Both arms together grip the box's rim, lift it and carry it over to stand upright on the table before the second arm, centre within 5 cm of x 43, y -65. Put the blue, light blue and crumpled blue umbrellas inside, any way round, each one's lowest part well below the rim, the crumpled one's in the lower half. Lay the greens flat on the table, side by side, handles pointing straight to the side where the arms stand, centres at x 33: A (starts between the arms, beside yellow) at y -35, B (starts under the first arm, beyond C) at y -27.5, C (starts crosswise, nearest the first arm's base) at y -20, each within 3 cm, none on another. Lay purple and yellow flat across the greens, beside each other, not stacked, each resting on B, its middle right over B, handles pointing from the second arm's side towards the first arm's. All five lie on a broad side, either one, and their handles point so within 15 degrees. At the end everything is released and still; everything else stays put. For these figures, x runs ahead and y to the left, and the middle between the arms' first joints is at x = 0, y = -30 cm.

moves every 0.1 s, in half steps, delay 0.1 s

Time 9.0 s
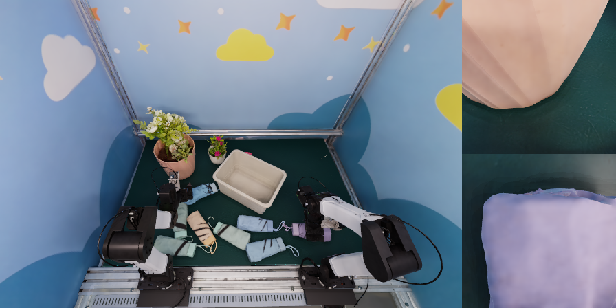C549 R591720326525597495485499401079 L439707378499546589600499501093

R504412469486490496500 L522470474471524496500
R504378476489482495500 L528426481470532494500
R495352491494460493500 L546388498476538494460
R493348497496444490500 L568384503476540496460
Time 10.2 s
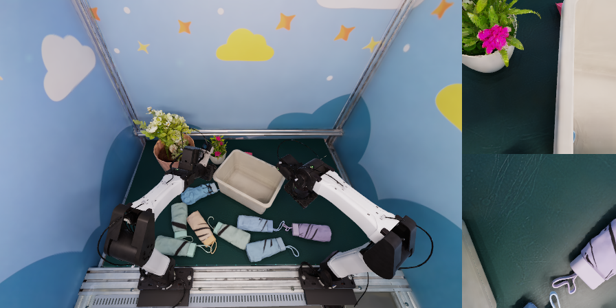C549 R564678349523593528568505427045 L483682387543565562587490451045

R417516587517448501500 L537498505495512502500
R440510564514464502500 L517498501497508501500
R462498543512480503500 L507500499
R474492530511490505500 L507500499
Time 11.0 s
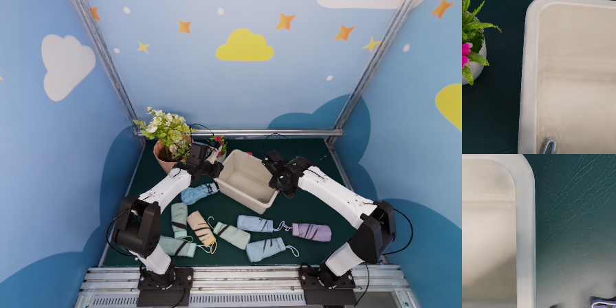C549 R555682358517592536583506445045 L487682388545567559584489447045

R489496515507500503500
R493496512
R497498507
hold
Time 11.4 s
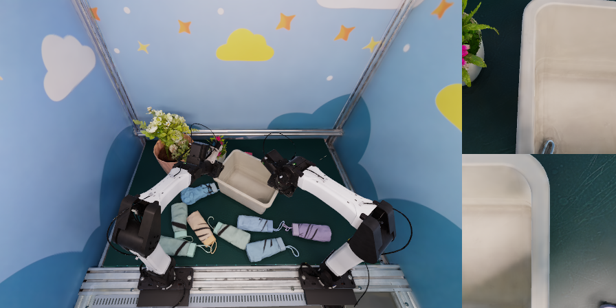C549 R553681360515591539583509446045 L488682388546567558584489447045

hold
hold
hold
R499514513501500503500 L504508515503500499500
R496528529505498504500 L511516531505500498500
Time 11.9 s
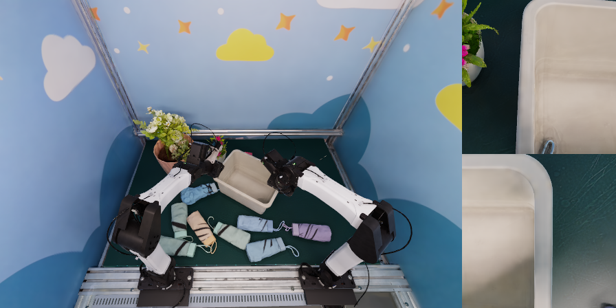C549 R553681361515591540583510446045 L488682388546567558584489447045

R502552536 L513538540505500498500
R512574533499498502500 L515552546506500496500
R521570518494500498500 L510546533505500498500
R517556507492500499500 L507536520503500499500
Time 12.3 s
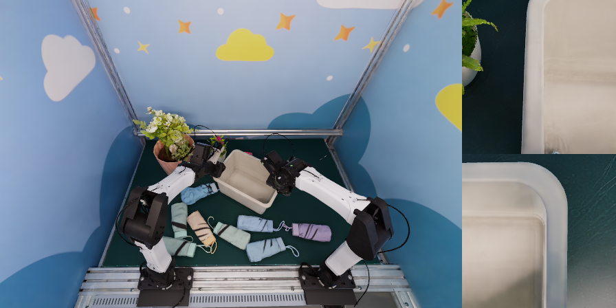C549 R554689365516590540583510446045 L490691393546568557584488447045

R507532499 L502516510
R506520496 L500508504
R505516493 L499506502
R506516492 L499506502
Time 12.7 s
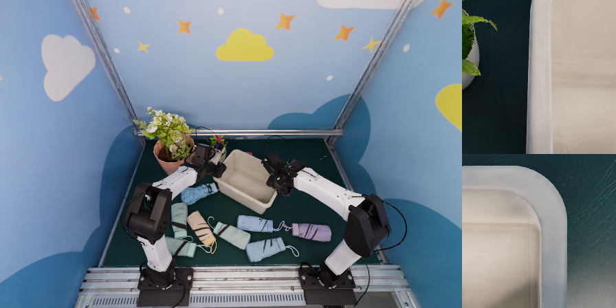C549 R555691367516590541584510446045 L490692394546568558584489447045

R506516492 L497506501
R507516490493500501500 L498508499
R504514491 L498510499
R501510494 L499510497
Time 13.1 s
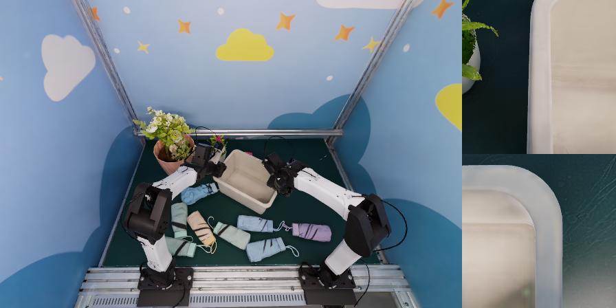C549 R555693366516591539583509445045 L490692395546567558584489447045

R500504496 L499508497
L499504497
hold
hold
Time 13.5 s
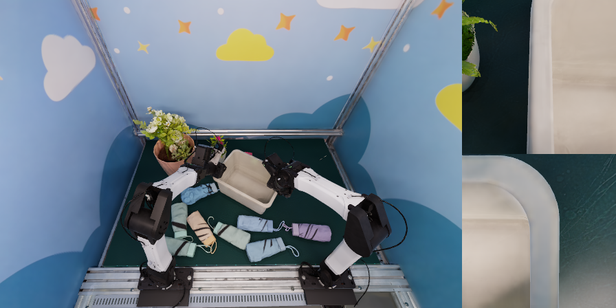C549 R555693365515591538583509446045 L490693395546567558584489447045

hold
hold
R500500500501500498460 L500500500500500500460
R500500500501500498460 L500500500500500500460
R500500500501500498478 L500500500500500500477
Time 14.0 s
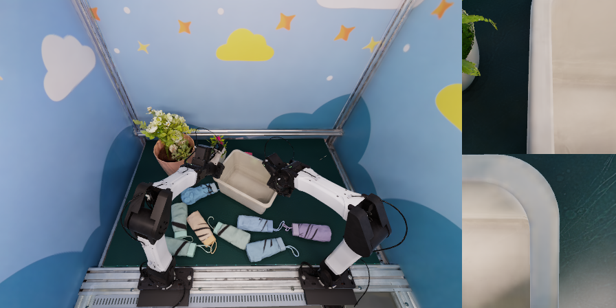C549 R555693366514591539584510446013 L491693394547567557583488446014

R505500498501500498488 L497500501502498501488
R505500498501500498488 L495500502502498501488
R505500498501500498488 L496500500502498501488
R508484491496500494490 L494490493495498502490
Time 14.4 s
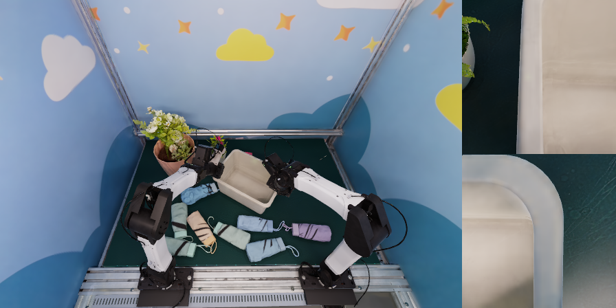C549 R555693366514591539584510446013 L491693394547567558583488446014

R513470484492500492490 L493478486491498505490
R521436487492496492490 L500442489491496505490
R527406492494492493490 L505406493492492503490
R549400512501486498490 L530390506501488503490
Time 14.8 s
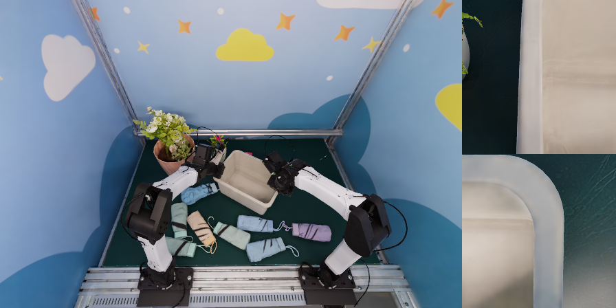C549 R556688365515592535584507446013 L492690393547570554583486446014

R570408525506482501490 L551388513508482501490
R596436526506480501490 L576418511508480501490
R609456525507480499490 L593442511507482499490
R615476525505480498490 L600466515505482498490
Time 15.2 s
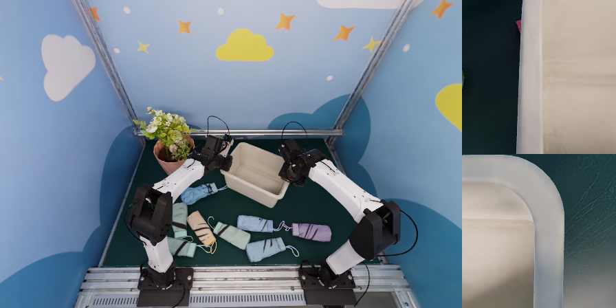C549 R569678369512592538587509451013 L504679394543569558586488451014

R615490525503480499490 L599480514504484500490
R612492528504480500490 L596478515506482501490
R610490532509480499490 L592474518508482501490
R610488532511480500490 L591472517509482504490
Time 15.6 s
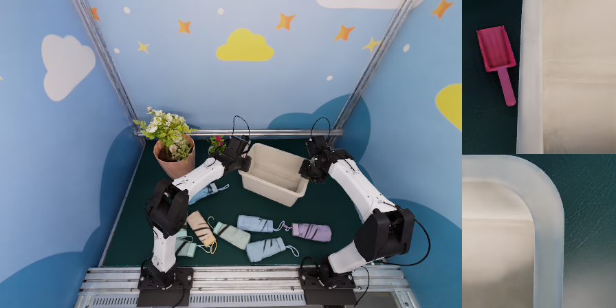C549 R589680372510593536589508455013 L523682394540570558588487455014

R610486532509480499490 L589472516509482504490
R611486536509480499490 L587476515508482506490
R608488542509478499490 L582482516506482507490
R607492550512480498490 L584486518508482506490
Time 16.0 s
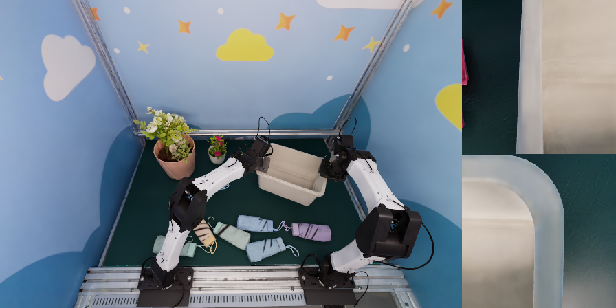C549 R609682374508593536590508458013 L542683394538571559590487458014

R609496551514480497490 L583488520511482505490
R593508546514484497490 L572500520513484501490
R579520545514488497490 L561510520513486499490
R548522536512490497490 L534512517513488499490
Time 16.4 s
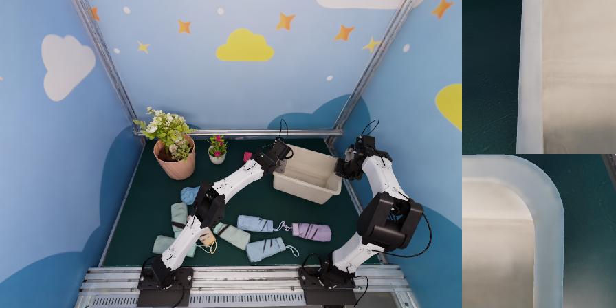C549 R626687378507593537592509461013 L558687395536570562591487461014

R528520531512494498490 L518504519514490497490
R511516524511496500490 L500500515513492499490
R508514523509496499490 L497502516513492499490
R504510517509496499490 L492496514510494502490
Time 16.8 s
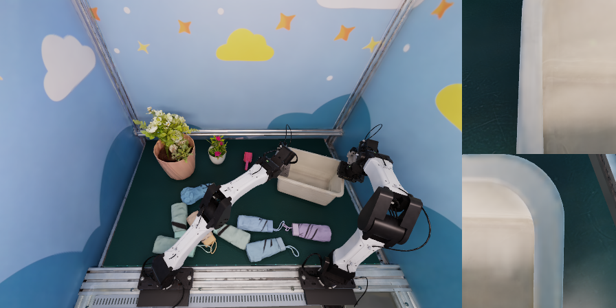C549 R630691380507592538592508462013 L562693396536568564592487462014

R498510510506498502490 L486494507507494505490
R495508507 L483492504504494506490
R495504507 L487492501502496505490
R497502507 L487494501502496505490
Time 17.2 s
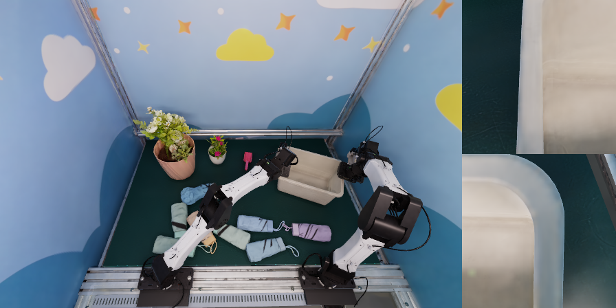C549 R630692380507592540592510462013 L562693396536567565592488462014

R498502506 L487494499500496504490
R498502506 L487494501500496504490
R498502506 L487494499500496504490
R499500506 L487494499
R500498504 L489494500
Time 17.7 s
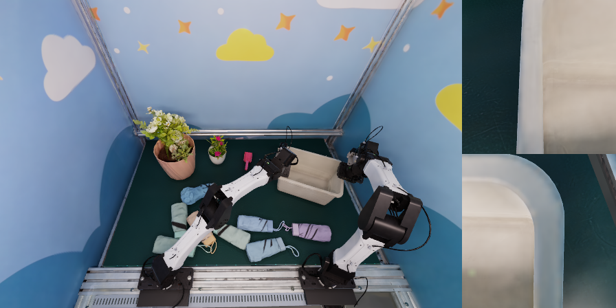C549 R630693380506591540592510463013 L562693396535567565592489462014

R500498504 L489494500
R500498504 L489494500
R500498504 L489494500
R500498504 L489494500
R500496504 L491494501
R503496503 L491494501
R503496503 L496494500
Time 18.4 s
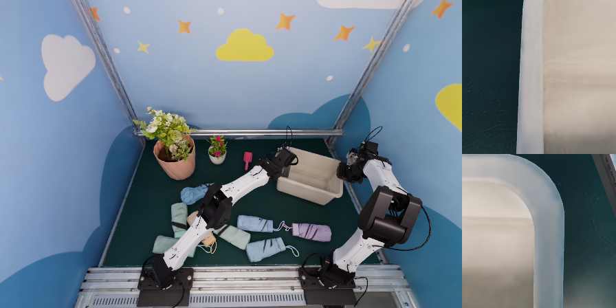C549 R629693380505592540592511463013 L561693396534567566592490463014

R505496504 L497494503
R506494502 L497494503
R506494502 L498494504
R506494502 L498494504
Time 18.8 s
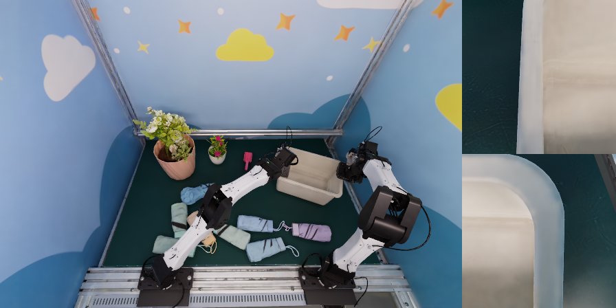C549 R629693380505592540592511463013 L561693396534568565592490463014

R506494502 L499496502
R506494502 L499494502
R506494502 L499494502
R506496502 L499496502
R506494502 L499496502
R505496504 L499496502
R503496503501500498540 L499496502503500499540
R505496504501500498540 L499496502503500499540
R501496503502500501537 L504496502502500496537
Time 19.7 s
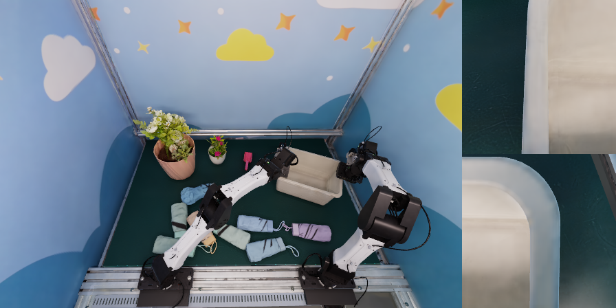C549 R631693381509591540592508462051 L558693396530568567594493466051

R489498500500496504509 L516496498501506492509
R486502498499496508500 L521500496499508491500
R486504496499496508500 L521500496499508491500
R489504495499496506500 L523496497499508491500
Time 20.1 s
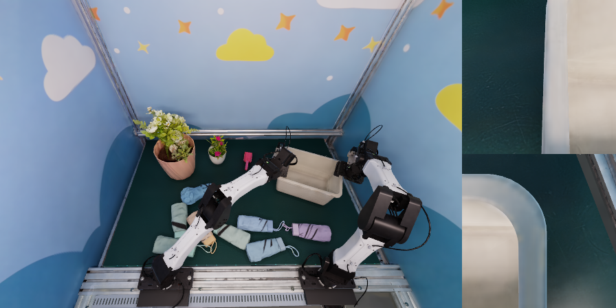C549 R631692381510591541592507462059 L558693397530568567594493466060

R487504495498496506500 L519498497501506494500
R482480481492496508500 L508472491502504494500
R477456466485496509500 L500446485505502493500
R463414460489484506500 L476414466500496496500
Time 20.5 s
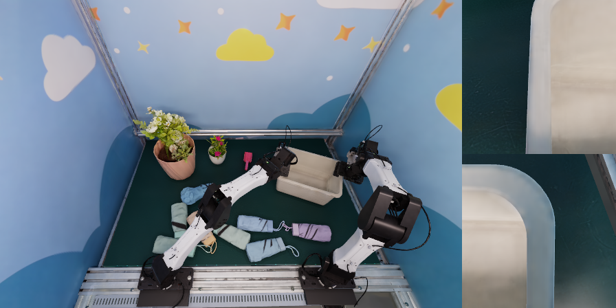C549 R629690380506592538593509463059 L559691396533567567593490464060

R448388454492470503500 L454388454497492497500
R409400437493448501528 L417402441489486500534
R375414427494428498528 L385436429482480506534
R345448414493414497515 L354488425472474514518
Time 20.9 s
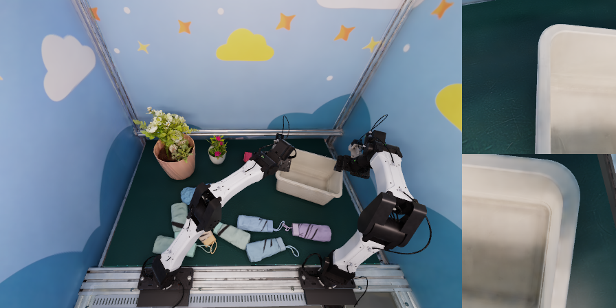C549 R620674375500593538598508482087 L550671388534566568593486467092

R338474411491410496500 L344518427466470518500
R338502407489410495500 L332534435465468522500
R338518407490410493500 L327538437463468521500
R342530411492412492500 L328534433464470517500
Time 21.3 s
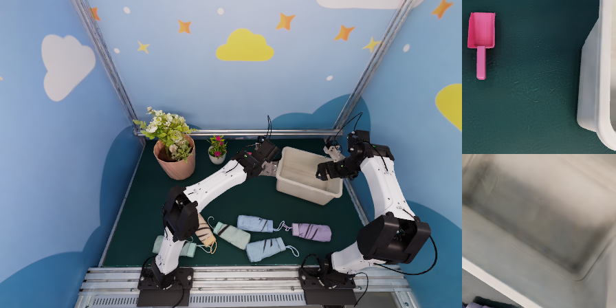C549 R594671363486594532596505529087 L526671378521577561598489481093

R347534415495412491500 L336530430466470514500
R353544418497414492500 L340536425467472512500
R355554421499414491500 L346544423467474510500
R356562424502416490500 L347556420467474512500
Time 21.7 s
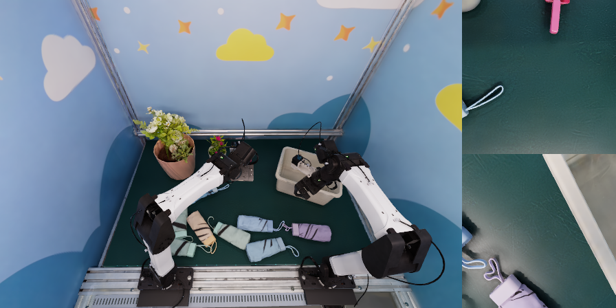C549 R567677350477595519571503571087 L500672368510584553599491496093

R357562428506416492500 L350562419466476509500
R368566433508422492500 L353564418466478509500
R381574438508426492500 L353566416464478508500
R416572453502446490500 L355564416466480509500
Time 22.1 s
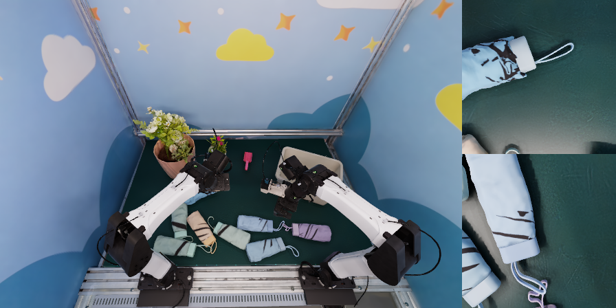C549 R543686337473596508531501595087 L476679357502590543599492511093

R444564463500462489500 L357564417466484509500
R477538483501482492500 L364568420466486507500
R496524494502492494500 L374572424466486507500
R507516499 L406562436470488505500
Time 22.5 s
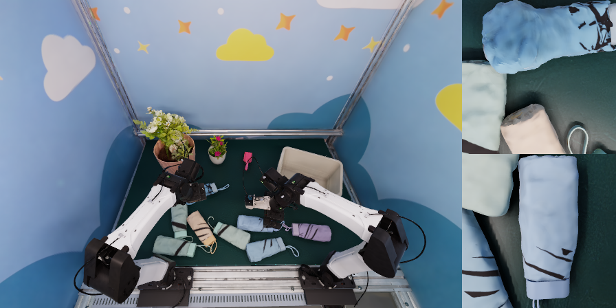C549 R535692333474597503515500599087 L453688347496594533597495525093

R508516497 L431550447474492504500
R510516496501500494500 L466532464480498502500
R510516496499500493500 L485520474483500504500
R509514495 L496514479486502503500
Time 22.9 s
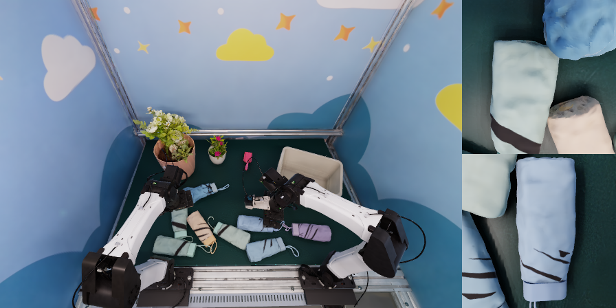C549 R535693333475597504515500599087 L444692343495596528595497530093

R503508497 L498514480486502503500
R503506497 L495514481486500503500
R501504498 L495514481486500503500
L497514481488500503500
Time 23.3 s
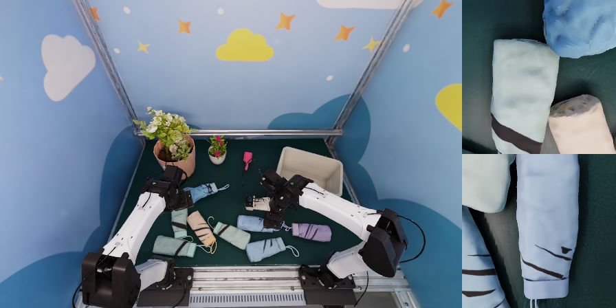C549 R536694332477597504515500599087 L444692342495596526596497529093

L497512486488500502500
L498508490493500501500
L498506495
hold
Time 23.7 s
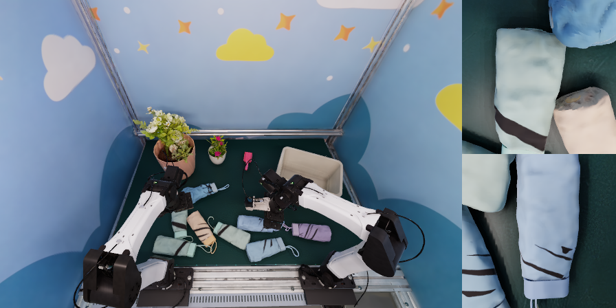C549 R536694332477597504515500599087 L444694341494597523596499529093

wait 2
R487512510505500504500 L497514516504504500500
R475524522508500508500 L495526533509508499500
R467556527508500508500 L489554545511508500500
R463578532508500508500 L486572559515508500500
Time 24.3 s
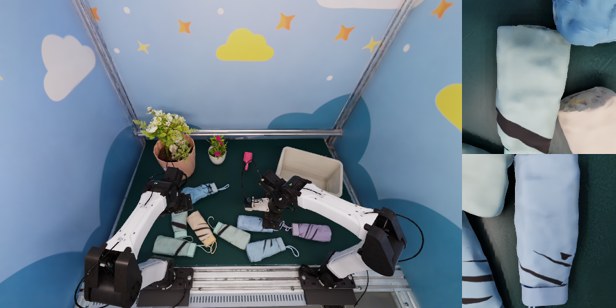C549 R534698334476597504514499599087 L443698341494598521596500527093

R463592526506500507500 L487586560513506499500
R463592521506500507500 L490586559513504499500
R467576516506500507500 L495574552514504497500
R473564512507502505500 L496562544512502497500
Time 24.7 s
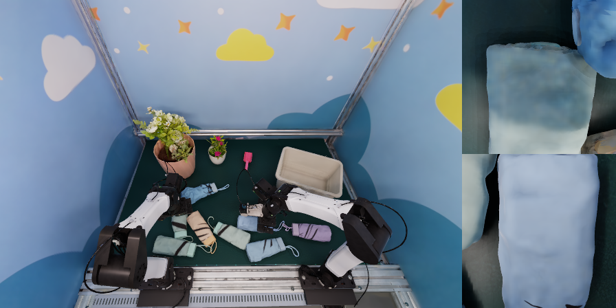C549 R531715334477597502512500599087 L441715344493598519597502525093

R481542509505504504500 L498542534510500498500
R489530506502504501500 L499528523507500499500
R492514508 L500512520507500499500
R495506507 L500502515507500499500
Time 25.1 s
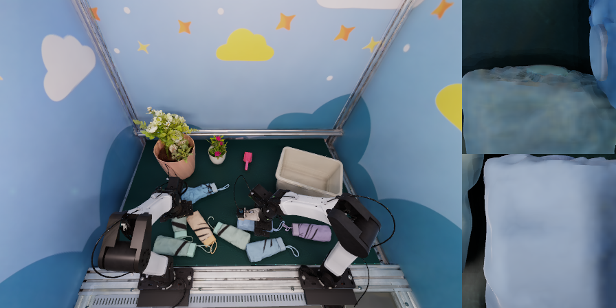C549 R529721334477597503511500599087 L440721346494598519597501525093

R498500506 L500498515507500499500
R498500504 L501498513
L500498511
L500498511
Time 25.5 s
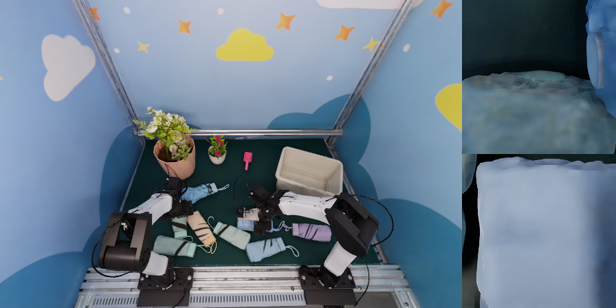C549 R529721335477597503512500599087 L440721347494598520597501525093

L499500508
L499500506
hold
hold
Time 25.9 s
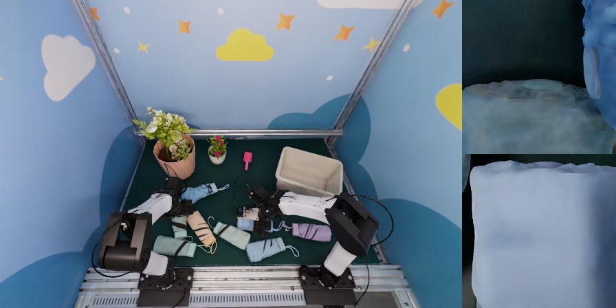C549 R529721335477597504513499599087 L440721348494597522597500525093

hold
hold
hold
R500500500500500500460 L501500498500500500460
R500500500500500500460 L501500498500500500460
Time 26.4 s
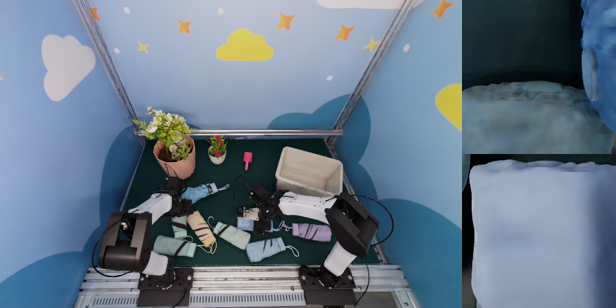C549 R529721335477597504513499599069 L440721348494597522597500525075

R500500500500500500460 L501500498500500500460
R500500500500500500460 L501500498499500502460
R500500500500500500460 L498500499499500502460
R500500500500500500460 L498500499499500502460
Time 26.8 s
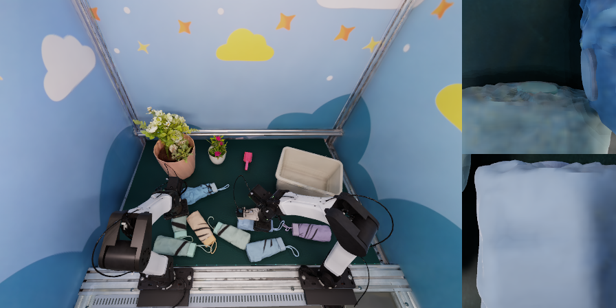C549 R529721335477597503513500599050 L440721348495597522597500525052

R500500500500500500460 L498500499499500502460
R511476489495500496490 L493494491496500500490
R522452479491500492490 L486488481491502501490
R525404476489500491490 L478464475488502502490
R526356479488500493490 L471438470488500502490
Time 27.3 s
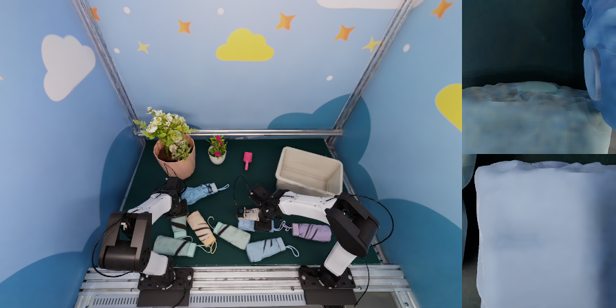C549 R532719332482598499513504599050 L439721347495598520597500525052

R518316499493502501490 L483400480491498501490
R519302506493502506490 L496372494
R543318523491502507490 L536370522504502500490
R563338527489498506490 L571384537509502499490
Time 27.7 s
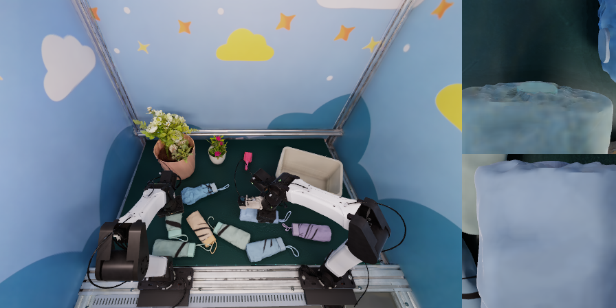C549 R532692338480598501516503599050 L437706347494598518597502526052

R586376548490496509490 L613422546507506499490
R599408564493494510490 L633454555504506500490
R611452576495494511490 L640478555500504500490
R614474584499494513490 L641484556501504503490
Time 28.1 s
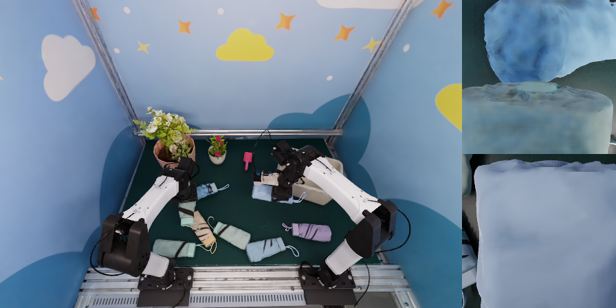C549 R549676352477597502523503597050 L459698355497598520599501514052

R613480583501494513490 L640478560504504502490
R610478584503494512490 L639476561506506502490
R608476589503496512490 L642478565506506501490
R608476589502496512490 L644480566506508501490
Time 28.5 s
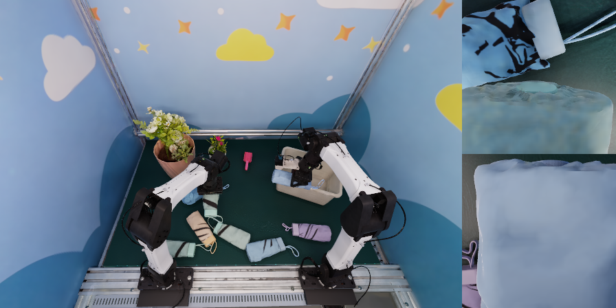C549 R571677368476597503529504596050 L485698365498598520600501505052

R600498593504498510490 L636504564510508498490
R590520590507500509490 L627524565513508495490
R556568557505500509490 L584568547510502496490
R528600536505500509490 L557598540511500494490
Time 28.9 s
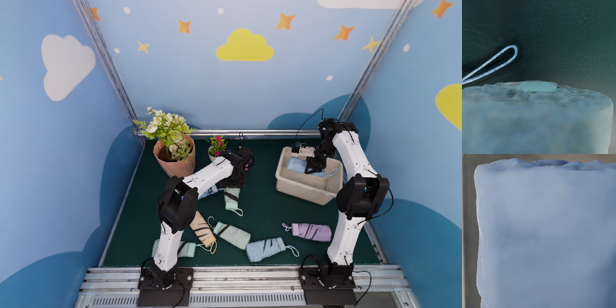C549 R589682384476597505534503594050 L506704373501598521600500497052

R500620504500498511490 L526594526510498498490
R487622495498496510490 L508584517507496499490
R485596500499496508490 L504552515507496499490
R485576504497496507490 L503526514507496499490
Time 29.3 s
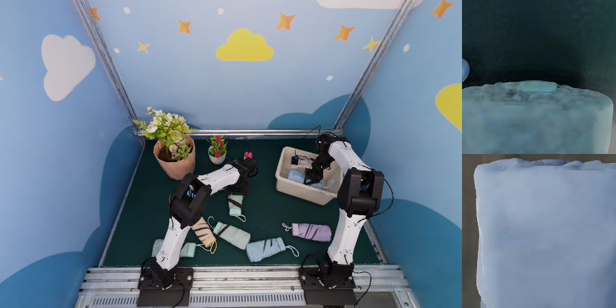C549 R590705379475597496535513593050 L507721372499598519600502497052

R486558512499496508490 L504506515507496499490
R486550507497496507490 L503502512506496501490
R487534499497496507490 L501502509
R487520495499496508490 L499502508
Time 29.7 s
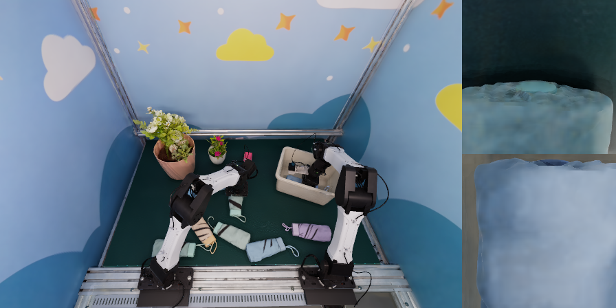C549 R590715381475597494534515593050 L508721373500598521600500497052

R487506495499496508490 L499500508
R487498495499496508490 L499502508
R487492499501498509490 L499500506
R488492497499496508490 L499500506
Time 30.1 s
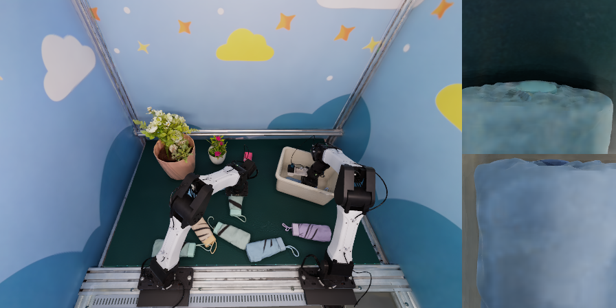C549 R590717380475597494534515593050 L507721373500598521600501498052

R486492496499496508490 L499500506
R486492496499496508490 L500500504
R487492495499498508490 L502500505
R489492495499498506490 L502500505
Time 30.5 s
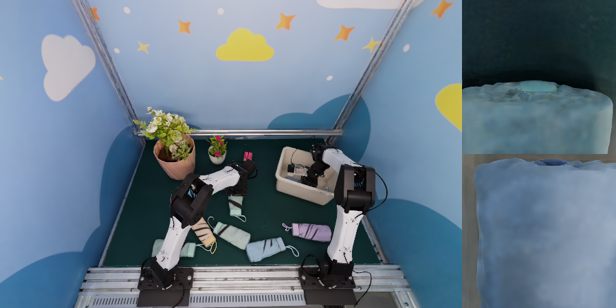C549 R589717380474596494533515593050 L507721373499598522600501499052

R493494497 L500498504
R495494496 L503498503
R498496499
R500496500
